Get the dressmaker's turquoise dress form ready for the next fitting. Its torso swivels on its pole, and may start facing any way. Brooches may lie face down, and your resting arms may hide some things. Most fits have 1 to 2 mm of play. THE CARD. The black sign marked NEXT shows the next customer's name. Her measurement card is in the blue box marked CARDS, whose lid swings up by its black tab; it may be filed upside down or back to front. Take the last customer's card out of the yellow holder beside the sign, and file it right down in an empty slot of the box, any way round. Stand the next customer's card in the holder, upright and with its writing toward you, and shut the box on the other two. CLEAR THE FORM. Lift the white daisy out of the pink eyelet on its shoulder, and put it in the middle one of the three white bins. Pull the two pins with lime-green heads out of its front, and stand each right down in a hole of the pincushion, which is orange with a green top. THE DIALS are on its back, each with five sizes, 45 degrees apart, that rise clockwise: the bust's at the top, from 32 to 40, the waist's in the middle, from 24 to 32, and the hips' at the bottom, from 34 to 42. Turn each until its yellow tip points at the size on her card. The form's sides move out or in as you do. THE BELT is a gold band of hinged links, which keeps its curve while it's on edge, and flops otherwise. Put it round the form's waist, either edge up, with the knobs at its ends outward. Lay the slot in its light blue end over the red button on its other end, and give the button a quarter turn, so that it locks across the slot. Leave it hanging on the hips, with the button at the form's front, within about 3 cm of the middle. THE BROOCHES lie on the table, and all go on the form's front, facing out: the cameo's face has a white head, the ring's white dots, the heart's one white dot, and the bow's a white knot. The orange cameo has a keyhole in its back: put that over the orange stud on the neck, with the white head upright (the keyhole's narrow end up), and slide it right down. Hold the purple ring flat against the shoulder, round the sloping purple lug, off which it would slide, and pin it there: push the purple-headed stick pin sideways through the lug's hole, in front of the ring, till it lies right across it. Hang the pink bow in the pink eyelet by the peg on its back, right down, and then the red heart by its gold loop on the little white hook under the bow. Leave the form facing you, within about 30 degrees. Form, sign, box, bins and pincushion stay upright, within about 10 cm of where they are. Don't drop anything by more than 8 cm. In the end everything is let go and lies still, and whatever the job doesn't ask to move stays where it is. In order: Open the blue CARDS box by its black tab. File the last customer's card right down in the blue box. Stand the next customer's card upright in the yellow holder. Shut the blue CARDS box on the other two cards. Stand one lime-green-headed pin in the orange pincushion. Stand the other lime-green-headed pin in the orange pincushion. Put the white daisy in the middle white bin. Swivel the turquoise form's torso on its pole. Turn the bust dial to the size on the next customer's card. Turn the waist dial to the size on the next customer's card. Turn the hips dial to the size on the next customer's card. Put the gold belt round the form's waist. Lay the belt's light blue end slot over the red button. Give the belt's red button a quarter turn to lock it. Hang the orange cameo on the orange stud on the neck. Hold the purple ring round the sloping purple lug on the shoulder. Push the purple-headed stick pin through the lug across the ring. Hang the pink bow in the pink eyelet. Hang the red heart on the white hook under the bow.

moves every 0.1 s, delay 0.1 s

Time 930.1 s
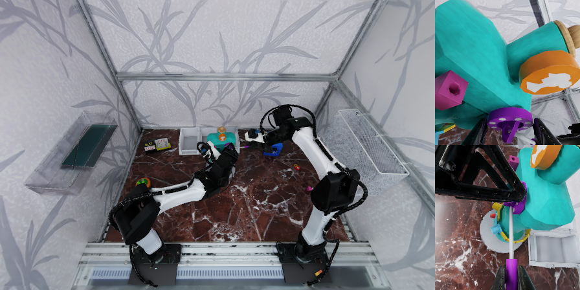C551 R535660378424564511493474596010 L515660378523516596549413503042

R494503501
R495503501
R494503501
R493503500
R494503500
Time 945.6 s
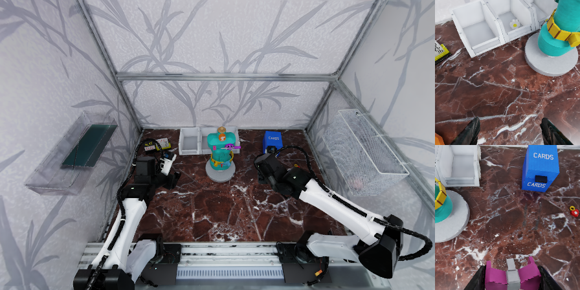C551 R553671356506568573600496496047 L453679356533565569590500457056

R467469522523507500490
R464468522523506501490
R464468522523505501490
R463469522523505501490
R462470522522504501490
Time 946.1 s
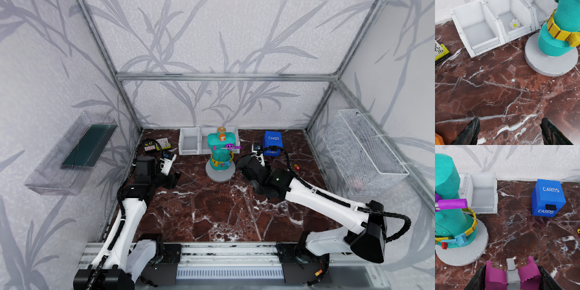C551 R538662360506551586600496496047 L453679356533565569590500457056

R462470522522504501490
R461471522522504500490
R460471522522503500490
R459472521521503500490
R459473521521503501490
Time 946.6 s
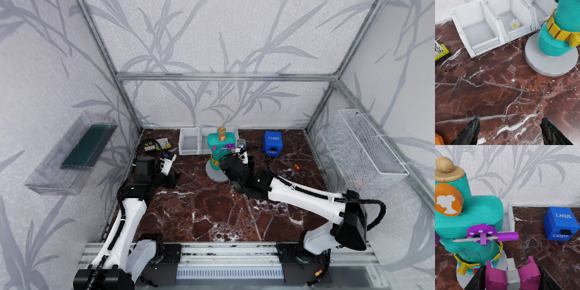C551 R521655366504533594600496497047 L453679356533565569590500457056

R459473521521503502490
R459474520520503502490
R473478515515503502490
R475481514514503502490
R477484513514503502490
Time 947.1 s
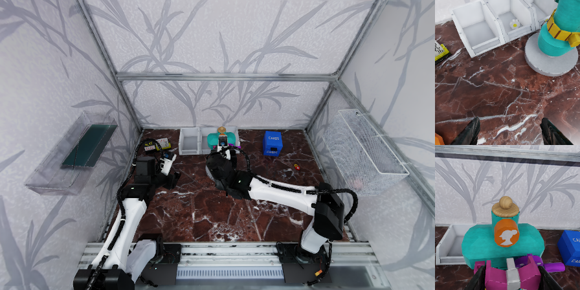C551 R507649372502515599600496499047 L453679356533565569590500457056

R474488513513503502490
R476493511511503501490
R483493508509503502490
R492496506507503503490
R497502504505503503490
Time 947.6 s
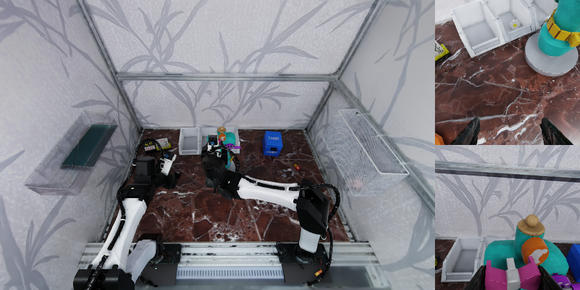C551 R499647375501505600600496499047 L453679356533565569590500457056

R498508504504503502490
R498515504502503501490
R498520503501503499490
R499523503501503499490
R499523503501503499490
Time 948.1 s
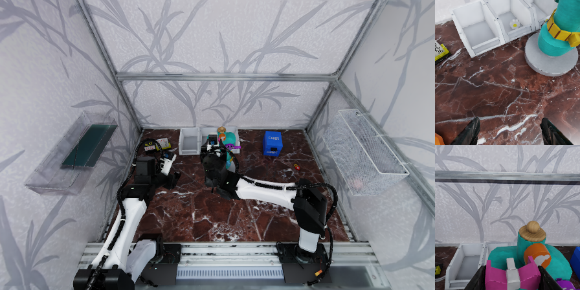C551 R499646375501502600600500499047 L453679356533565569590500457056

R499521503
R499517502
R500515502
R500514502
R500515502
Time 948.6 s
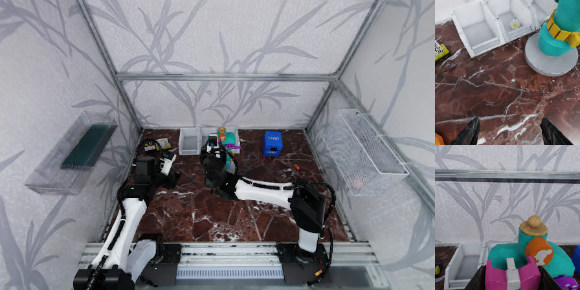C551 R498647375502501600600500498047 L453679356533565569590500457056

R500515502500502498490
R500514502
R500508501
hold
R501498500
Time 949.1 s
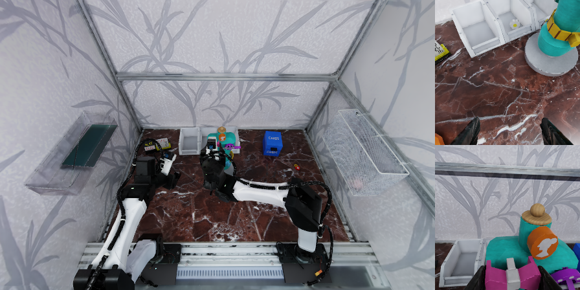C551 R498652376503501600600498497047 L453679356533565569590500457056

hold
hold
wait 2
R500503500
R500506499
R500505499
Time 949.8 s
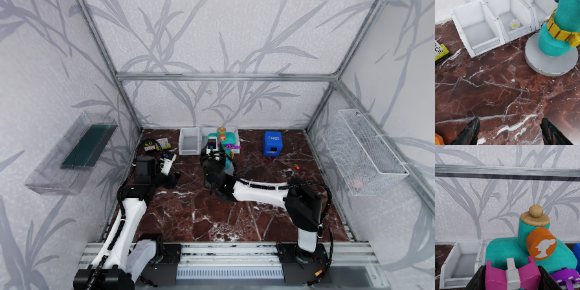C551 R498652376504501600600498496047 L453679356533565569590500457056

R500506499
R500507499
R499506499
R499505499
R499503500
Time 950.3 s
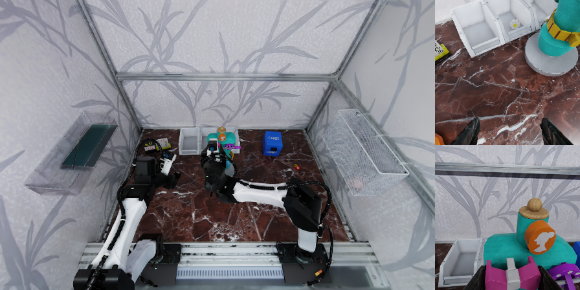C551 R499654375504501600600498497047 L453679356533565569590500457056

R499502500
R499502500
R499502500
R499502500
R499502500
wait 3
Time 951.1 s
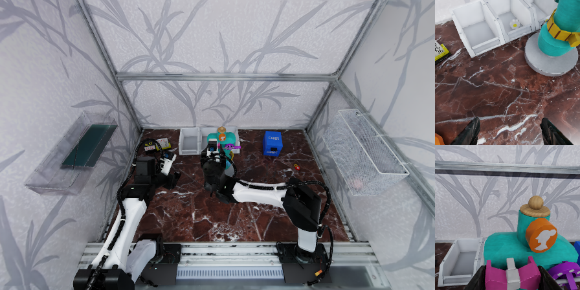C551 R499654376503501600600498497047 L453679356533565569590500457056

hold
R499503499
R499506499
R499506499
R499506500
R500506500
R500505500
R499507501
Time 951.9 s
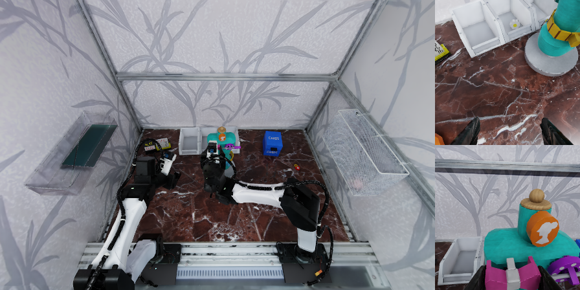C551 R499657375504501600600498496047 L453679356533565569590500457056

R499507501
R500504501
R500506501
R499506501
R499504501
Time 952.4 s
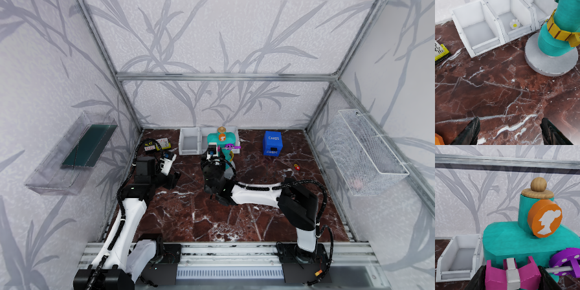C551 R499660375504501600600498496047 L453679356533565569590500457056

R499505501
R499508501
R499508501
R499508501
R499508501498500497490
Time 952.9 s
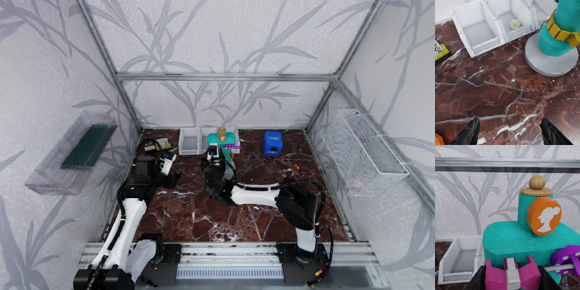C551 R499660375504500600600501496047 L453679356533565569590500457056

R500508501498500497490
R499508501498500497490
R499508501498500497490
R500508501498500497490
R500508501498500497490
R500500500500500500490
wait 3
R500500500500500500514
R500500500500500500510
R500500500500500500506
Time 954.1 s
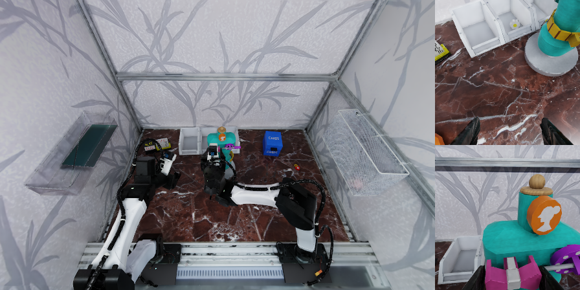C551 R498662375504501600600498496057 L453679356533565569590500457056

R501492500501500503500
R501487499502500505500
R501487499503500505500
R501487500502500505500
R500487486502500505500
R499489471502500504500
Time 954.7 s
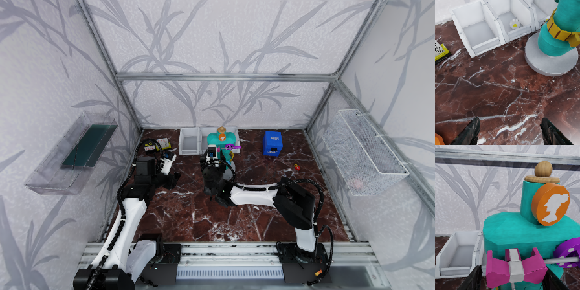C551 R498663375504502600600498496056 L453679356533565569590500457056

R511492463498499503500
R525495462493499502500
R527494478493501502500
R534499489490502501500
R539513496487501497500
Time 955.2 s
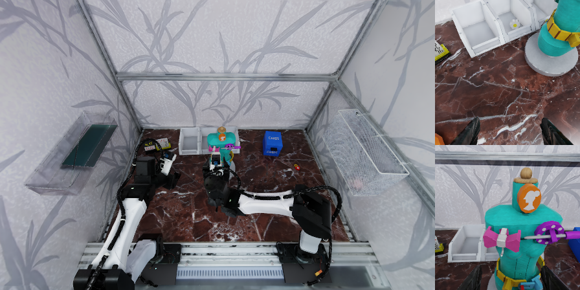C551 R502659363500507600600503500056 L453679356533565569590500457056

R545522497483500494500
R548522499481499495500
R547522499480498495500
R544525498480497495500
R543528499480496494500
